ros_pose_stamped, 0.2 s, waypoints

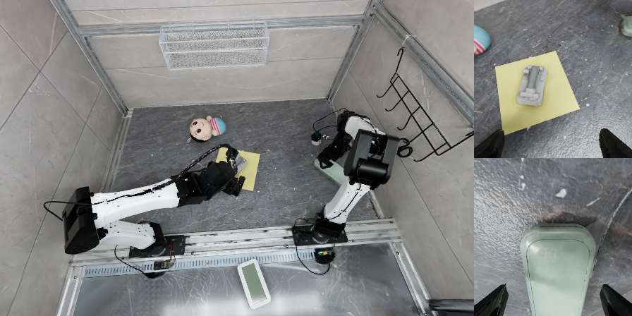R 299 -421 55, -2 0 -100, 60 -80 -1, 88. L 200 14 172, 63 -43 -65, -57 -82 -1, 87. Camera -184 19 871, 54 -3 -84, -7 -100 0
right_pose: {position: {x: 0.2989, y: -0.4210, z: 0.0546}, orientation: {x: -0.950, y: -0.314, z: 0.009, w: 0.004}}
right_gripper: {position: 0.0884}
left_pose: {position: {x: 0.2003, y: 0.0142, z: 0.1717}, orientation: {x: 0.867, y: -0.271, z: 0.400, w: 0.122}}
left_gripper: {position: 0.0874}

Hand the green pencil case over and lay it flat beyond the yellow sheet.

right_pose: {position: {x: 0.3110, y: -0.4156, z: 0.0393}, orientation: {x: -0.948, y: -0.319, z: 0.010, w: 0.004}}
right_gripper: {position: 0.0885}
left_pose: {position: {x: 0.2003, y: 0.0142, z: 0.1717}, orientation: {x: 0.867, y: -0.272, z: 0.400, w: 0.123}}
